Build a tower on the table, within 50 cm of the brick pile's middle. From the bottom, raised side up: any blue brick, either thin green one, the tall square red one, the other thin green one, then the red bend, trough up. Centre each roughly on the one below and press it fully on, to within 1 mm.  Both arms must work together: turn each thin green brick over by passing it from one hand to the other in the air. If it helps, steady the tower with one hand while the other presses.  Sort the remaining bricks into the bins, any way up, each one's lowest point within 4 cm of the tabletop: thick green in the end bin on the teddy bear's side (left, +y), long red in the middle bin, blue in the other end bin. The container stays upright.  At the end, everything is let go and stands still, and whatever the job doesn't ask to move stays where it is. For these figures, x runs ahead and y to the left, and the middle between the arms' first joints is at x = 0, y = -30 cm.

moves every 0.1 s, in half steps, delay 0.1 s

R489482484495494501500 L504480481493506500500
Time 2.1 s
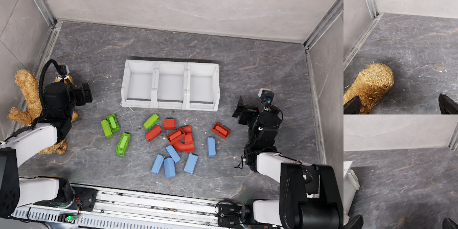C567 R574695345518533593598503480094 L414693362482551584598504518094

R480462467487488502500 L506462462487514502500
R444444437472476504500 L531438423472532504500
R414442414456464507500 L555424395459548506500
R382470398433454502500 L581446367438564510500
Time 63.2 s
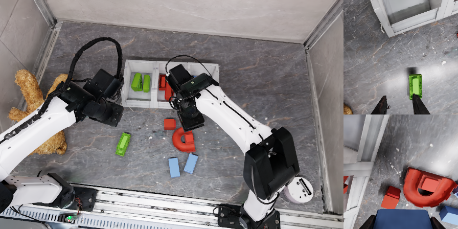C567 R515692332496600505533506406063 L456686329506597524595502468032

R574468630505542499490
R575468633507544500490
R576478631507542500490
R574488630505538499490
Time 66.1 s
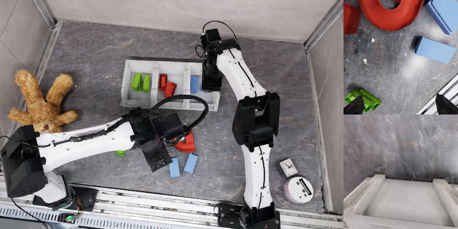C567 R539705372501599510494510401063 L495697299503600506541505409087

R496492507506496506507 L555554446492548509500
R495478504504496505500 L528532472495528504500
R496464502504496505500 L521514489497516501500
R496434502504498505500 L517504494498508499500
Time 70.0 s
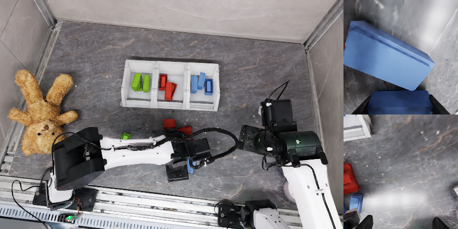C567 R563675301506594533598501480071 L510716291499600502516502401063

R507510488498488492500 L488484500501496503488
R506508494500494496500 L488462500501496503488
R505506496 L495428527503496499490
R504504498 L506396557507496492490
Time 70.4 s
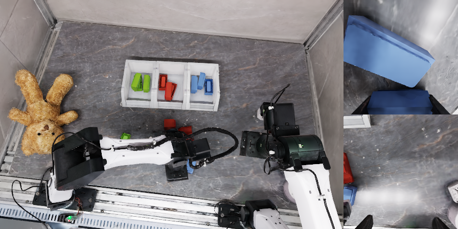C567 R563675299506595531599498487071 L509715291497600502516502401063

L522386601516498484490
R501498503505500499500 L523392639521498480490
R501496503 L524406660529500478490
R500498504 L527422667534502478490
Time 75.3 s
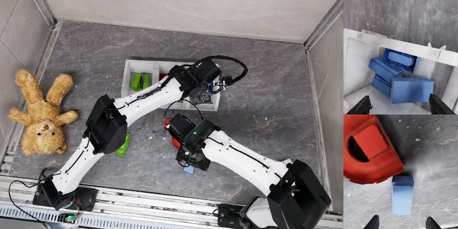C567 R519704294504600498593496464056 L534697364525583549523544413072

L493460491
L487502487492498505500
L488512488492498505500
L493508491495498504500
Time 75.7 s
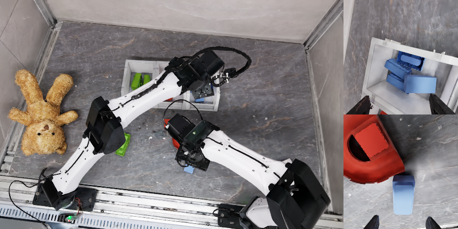C567 R519704294504600498593496463056 L534689364527582550524545414072

L495506492
L496506495
hold
hold
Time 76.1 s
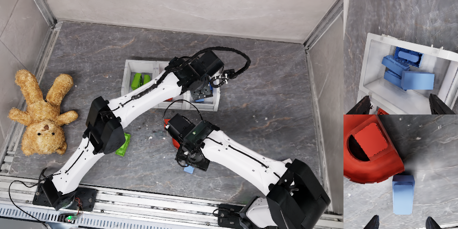C567 R519704294504600498593496463056 L533690363525584549524544413072

L504498500
L503498502
L503500502
L502504501
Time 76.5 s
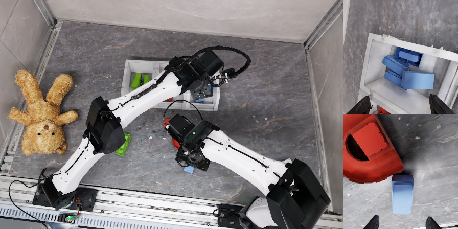C567 R519704294504600498593495463056 L533689363525584549525544413072

L502506501
L502506501
L502506501
L502506501
R500516500 L478510490496496500500
R500532500 L456514476492490498500
R500546500 L418514447481478496500
R500558500 L397484430478468490500
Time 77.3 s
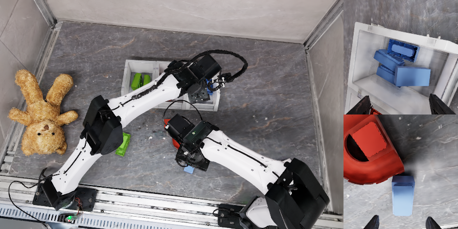C567 R519706294505600497593495463056 L529696360520587545525540412072

R499554502 L387456424476454481488
R495546504 L383452424474442478488
R494534506 L376468420467432481482
R495528504 L369490411460428486488
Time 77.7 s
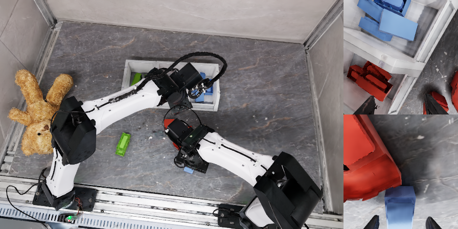C567 R520713293506600496593493464056 L510694348514592537545528415058

R496522502 L361504401456424492487
R500520500 L355508396453422498493
R501516498 L352510392453422500500
R501514498 L353512390457422502500
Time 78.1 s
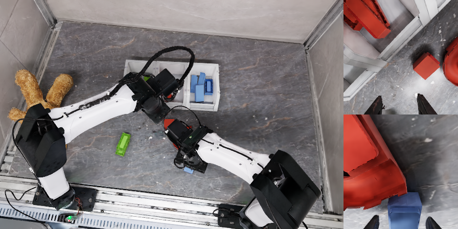C567 R519715294505600498593495464056 L490694336506597523573511433043

R502512497 L356524389460428504500
R502512497 L362532391464436506500
R504512498 L391538413471450506500
R504510498 L417538432478464506500
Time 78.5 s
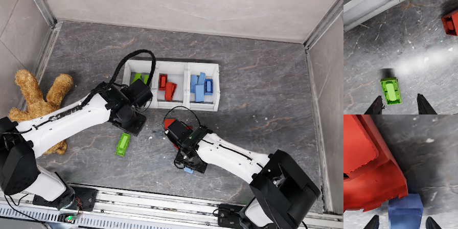C567 R519715294504600498593495464056 L469698322500600507592503461043

R501506498 L453526458486478504500
L472514472490488501500
L486502485496494500500
L487500487
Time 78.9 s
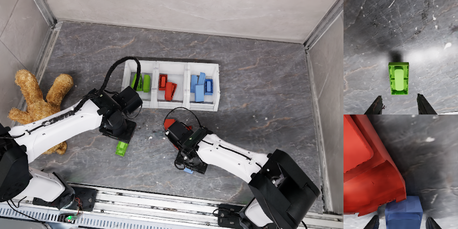C567 R519716294504600498593495464056 L462702317497600500596503471043

L485500486
L485500486
L485500486
L488500488
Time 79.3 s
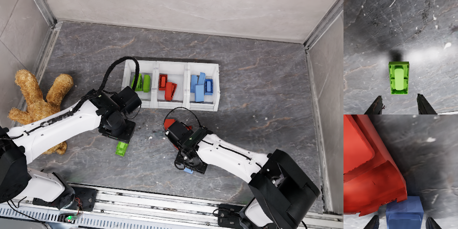C567 R519716294504600498593496464056 L462702316498600500596502472043

L492500490
L495502492
L496502495
hold
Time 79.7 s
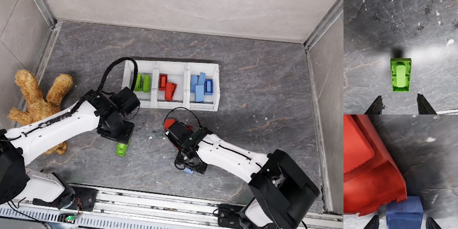C567 R519716294504600498593495464056 L461702315497600499596502473043

hold
hold
hold
R500500500500500500462 L502512501
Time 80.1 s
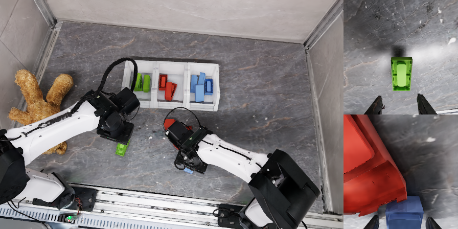C567 R519716294504600498593495464056 L461702315497600499596503473043

R501500498500500500462 L504524500
R501500498500500500479 L504534500
R501498498500500500487 L509536505
R501480498500500500487 L512534507
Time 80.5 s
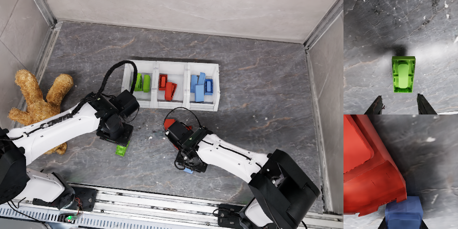C567 R519716294504600498593495464031 L460705314496600498596503473043

R501462498500500500487 L513534510
R502444497500484500490 L513534510
R500428500502466501490 L512534507
R496436502502434504490 L510532506
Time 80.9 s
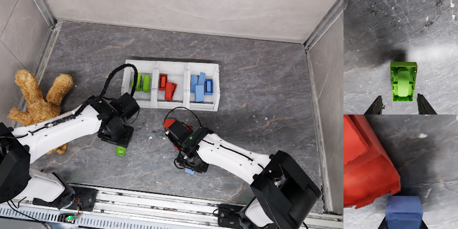C567 R520714293506600496594494466031 L460708314497600498596503473043

R498452499501408503490 L510532506
R503470495502388501490 L510528506
R501476494502378501490 L510528506
R499476497502372504490 L510522506
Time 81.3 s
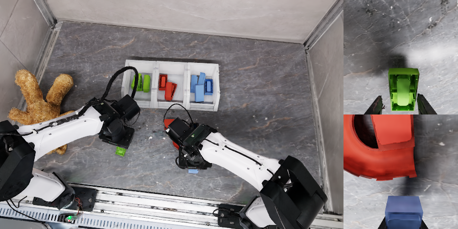C567 R521709291506600498600494505031 L460711314497600499596502473043

R499478497502370504490 L509520505
R500482496502370504490 L509518505
R500484496502370504490 L507516504
R501486494502370504490 L506514501
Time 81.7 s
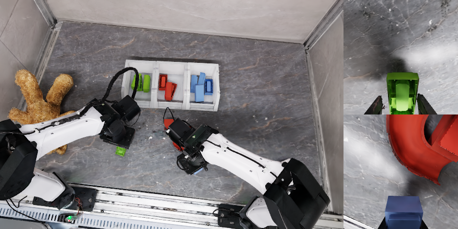C567 R522708290505600500580496560031 L460712315498600499596502473043

R502488492502370504490 L506514501
R501490494502384504490 L504514500
R500492496502400504490 L504514500
R496504495504432505490 L503510502
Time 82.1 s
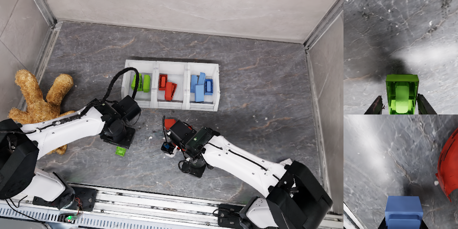C567 R524708288504600502535497594031 L461713315497600499596502473043

R491518495504458505490 L503506502
R488522497506478506490
R484518504508488507490
R482512510508492507490
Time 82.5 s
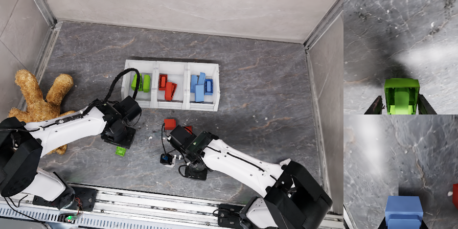C567 R525711286504600501515498599031 L461714315497600499596502473043

R485510510506494506490
R488506509504496505490
R490502508
R491500507
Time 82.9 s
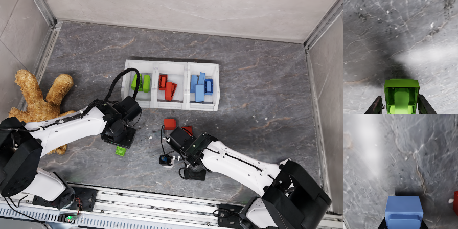C567 R524713286502600503514497599031 L461714315497600499596502473043

R492500505
R492498505
R495498504
R496498502
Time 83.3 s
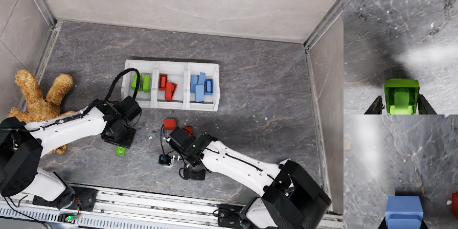C567 R524713287501600504513496599031 L461714315497600499596502473043

R496498502
hold
hold
hold
R497508501 L500498500500502500476
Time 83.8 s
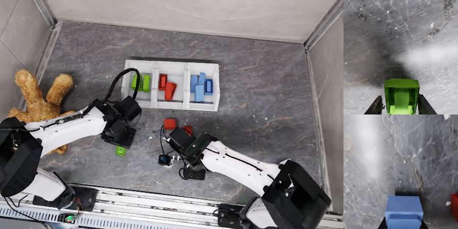C567 R524713287501600504512496599031 L461714315497600499596502473043

R496516500 L502498501500502500476
R496520500 L503498499500502500487
R499520497 L502496501500502500489
R502514497 L502474501500502500489
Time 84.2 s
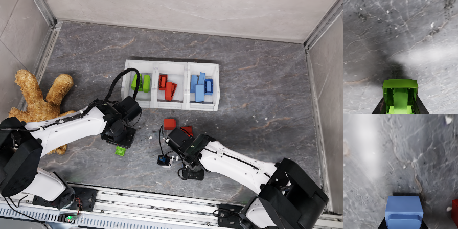C567 R523715287501600504511496599031 L461714315497600499596502473031

R504510498 L503454499501502498489
R503508499 L508418498508508479490
R504506498 L511390493513516459490
R505504496498500499527 L520376486526534432490
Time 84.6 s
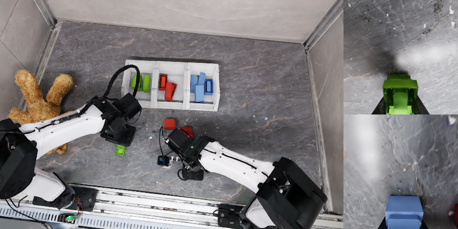C567 R522716287500600505511495599031 L462708315501600500596499472031

R505502496498500499527 L525384482536546415490
R506490494498500499520 L529410475547560409490
R505480496 L542420476555568407490
R506454497 L556418484570574409490
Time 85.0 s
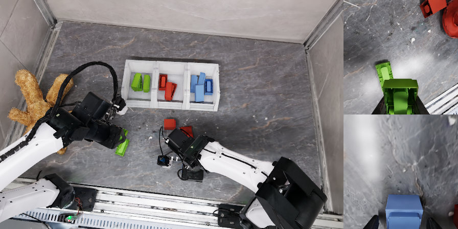C567 R523716287500600504511496599057 L462692311540591513584470454031

R504428498 L563408488582578409490
R491404507503524523500 L564402487595578414490
R488396509504548544500 L562396486603578417490
R484400507498570566505 L563392479613576423490
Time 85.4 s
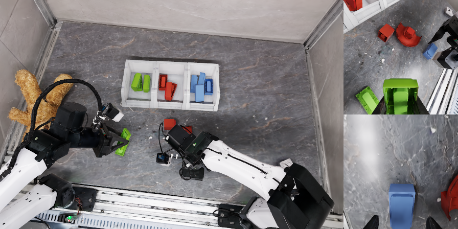C567 R521707288496600506514494599057 L467684308576562519550462422030

R476406509492582581505 L563386477619574424490
R465418505483582592513 L565384473626568428490
R451418508477578602511 L567382470630564430490
R439410517472570611517 L561392471616552441490
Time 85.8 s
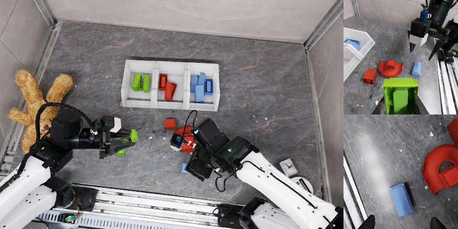C567 R521695289464592514551507586068 L476676305596527511514491401030

R433400523469562619511 L556400473605542448490
R425388528462546626511 L532416477582526460490
R420378529462534631505 L511432481559514470490
R406360533459512632500 L499448486540506479490
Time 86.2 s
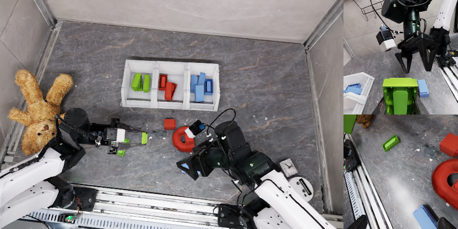C567 R515687291428566520563550560085 L484668302600507499497525403030

R396340531461494633500 L496466486527506486490
R398342531473484612500 L496476486519504491490
R403352522481478595500 L495480488517504491490
R428374508491480574500 L497486489513502494490
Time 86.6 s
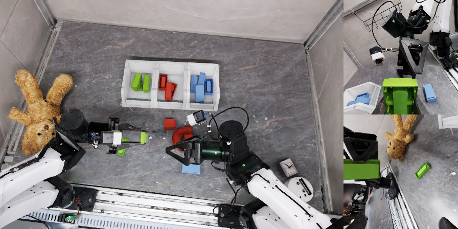C567 R504678297406531516535585540087 L484664302600502498497535406031

R452394499500484556500 L498492492509502496490
R478412494510490538500 L499496497
R495428492514494527500
R500448493513496517500
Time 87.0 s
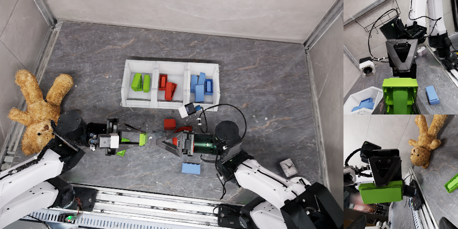C567 R497669299401511510514592536087 L483662300600500497497540409031

R501464494509496512500
R501472494508498510500
R501478494508498507500
R502486497507500504500
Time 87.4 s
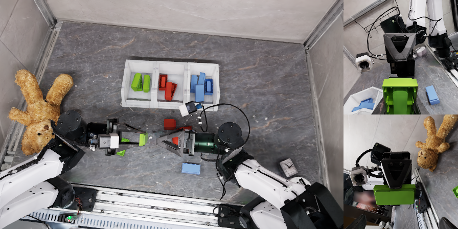C567 R497666298401506508508592538087 L483662300600500496497540409031

R501492498
R501494498
hold
hold
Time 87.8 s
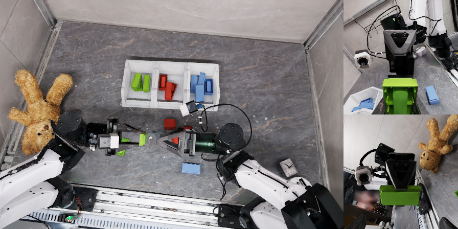C567 R497664298400504508507591540087 L483663300600500496497540409031

hold
R499504502
R500504500
R500504500
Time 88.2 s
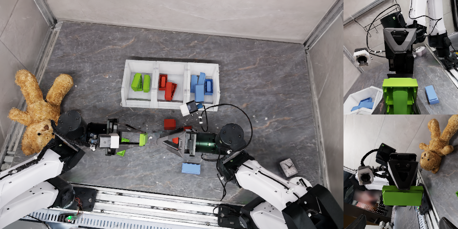C567 R497664298400504508507591541087 L483663300600500496497540408031

R500504500
R500504500
R500504500
hold
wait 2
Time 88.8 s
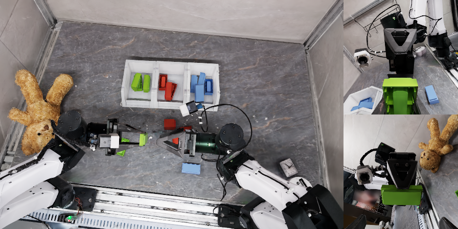C567 R497664298400504508507591541087 L483663300600500496497540408031

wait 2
R483498501499496502500
R466498503496494502500
R455498506496494502500
R451488513
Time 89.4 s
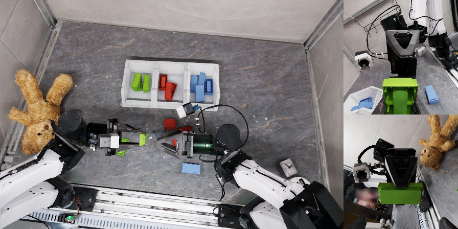C567 R494666296400505504507592539087 L483663300600500496497540408031

R459478518503504506500
R464478521505506508500
R471482522503506506500
R475484522501506505500
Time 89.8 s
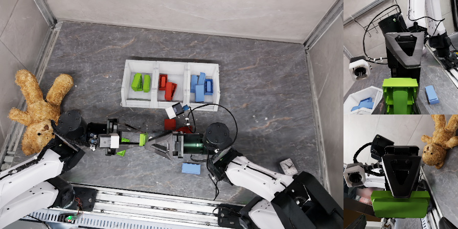C567 R488666296400505502506592539087 L483663300600500496497540408031

R482482519501506505500
R484482519501506505500
R488484516501506505500
R490484517502506504500
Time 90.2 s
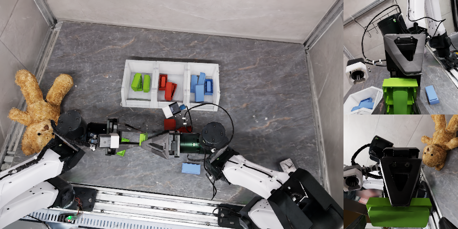C567 R486666296400505502506592539087 L483663300600500496497540408031

R493484517502504504500
R493484517502504504500
R493486517
R494490515
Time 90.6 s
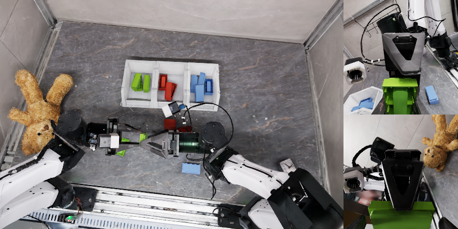C567 R486665297400504503505592540087 L483663300600500496497540408031

R497496510
R500498504
R501496503
hold
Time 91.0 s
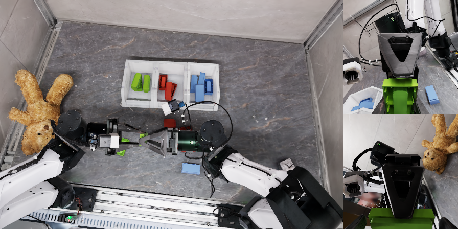C567 R485664298400504504505592540087 L483663300600500496497540408031

hold
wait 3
R502500501503504499500
R504498505504508498500
R504498505504508498500
